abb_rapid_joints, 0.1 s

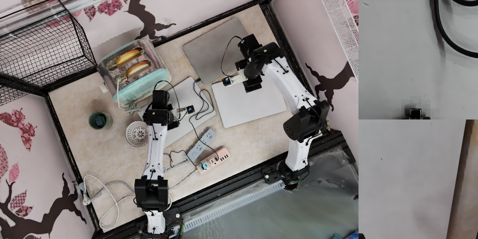R joints 2 133 118 -80 0 -83, 433 -285 70, -8 1 -100, 99 -9 -9, 92. L joints -24 134 108 -59 19 69, 403 59 29, -6 -32 -94, -100 9 4, 9. Camera 327 70 959, 7 -3 -100, -39 -92 0
T_ROB_R: MoveAbsJ [2.2,133.2,118.4,-80.0,-0.5,-82.9], vmax, fine, tool0;
T_ROB_R: g_MoveTo 91.7;
T_ROB_L: MoveAbsJ [-23.9,133.6,108.1,-59.3,19.4,69.1], vmax, fine, tool0;
T_ROB_L: g_MoveTo 9.2;

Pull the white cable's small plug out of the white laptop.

T_ROB_L: MoveAbsJ [-23.6,133.2,107.9,-59.3,19.4,69.7], vmax, fine, tool0;
T_ROB_L: g_MoveTo 0.0;
